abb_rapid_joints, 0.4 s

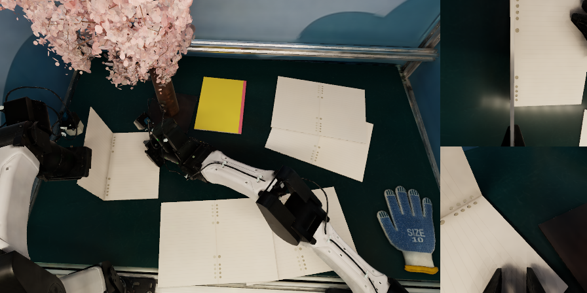R joints 55 156 126 -2 0 0, 407 279 21, 49 70 -52, 82 -57 0, 24. L joints 23 80 65 -62 8 16, 261 392 135, 25 -4 -97, 9 -99 6, 2. Camera 5 54 781, 46 2 -89, 5 -100 1
T_ROB_R: MoveAbsJ [55.2,156.4,126.1,-1.7,0.1,0.2], vmax, fine, tool0;
T_ROB_R: g_MoveTo 24.3;
T_ROB_L: MoveAbsJ [23.3,79.8,65.0,-62.4,8.2,15.9], vmax, fine, tool0;
T_ROB_L: g_MoveTo 1.8;

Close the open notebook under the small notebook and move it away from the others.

T_ROB_R: MoveAbsJ [55.2,157.5,124.7,-2.8,0.2,0.2], vmax, fine, tool0;
T_ROB_R: g_MoveTo 23.7;
T_ROB_L: MoveAbsJ [2.2,76.5,59.3,-59.2,-13.7,-0.9], vmax, fine, tool0;
T_ROB_L: g_MoveTo 0.0;
